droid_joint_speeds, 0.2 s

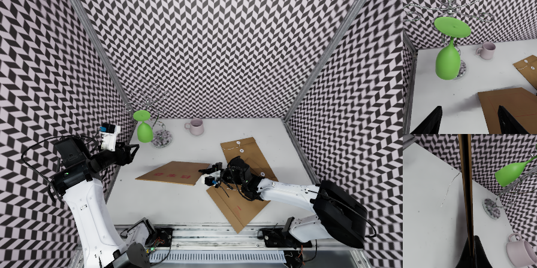R joints 49 89 40 33 -24 -49, 238 72 166, 27 93 -26, 76 -4 64, 2. L joints 36 61 74 -56 46 27, 282 363 319, 82 -29 -49, -26 -96 12, 68. Camera -42 66 798, 63 1 -78, 0 -100 -1

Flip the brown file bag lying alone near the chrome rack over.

[0.39, 0.86, 0.20, 0.68, 0.46, -1.29, 1.00, 0.06, 0.05, 0.03, -0.05, 0.09, 0.18, 0.27]
